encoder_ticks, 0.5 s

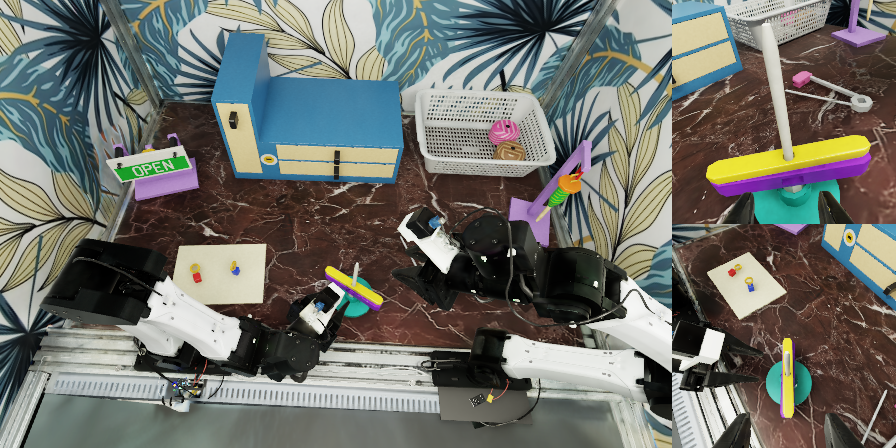R joints 69 40 59 -57 7 5, 105 -109 276, 39 68 -62, 87 -50 -1, 41. L joints -99 82 19 34 -59 -19, 102 0 105, 78 -57 -27, -61 -78 -10, 35. Camera -173 6 848, 52 0 -86, 4 -100 2
2829,2502,2722,1397,2130,2101,41,927,2978,2259,2431,1377,1831,35

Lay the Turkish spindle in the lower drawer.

2829,2502,2722,1397,2130,2101,42,890,3019,2304,2410,1281,1724,36
